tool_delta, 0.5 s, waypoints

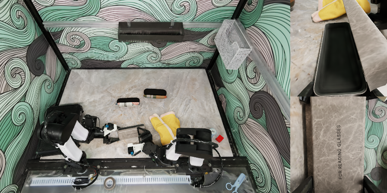R -29 875 336, -53 31 79, -7 -94 33, 68. L -157 921 349, 90 41 15, 16 1 -99, 68. Camera 933, 0 83 56, 100 -1 0

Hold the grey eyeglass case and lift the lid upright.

R514499473514500504510 L501497499501497498489
